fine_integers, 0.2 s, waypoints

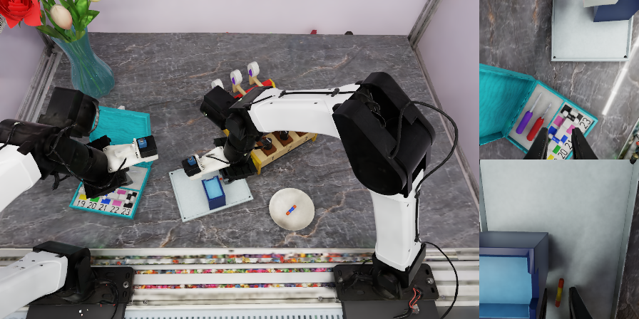R 242 18 22, -8 24 -97, 94 35 1, 21. L 198 226 110, 27 -27 -93, -93 -32 -17, 22. Camera -120 2 709, 51 -2 -86, -1 -100 1
24219,1843,2185,-16622,-24053,-2250,2082,19812,22602,10999,24385,-17909,5854,2220

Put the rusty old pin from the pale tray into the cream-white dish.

24370,1618,2067,-16774,-24008,-2236,2000,19815,22592,11004,24364,-17907,5859,2240
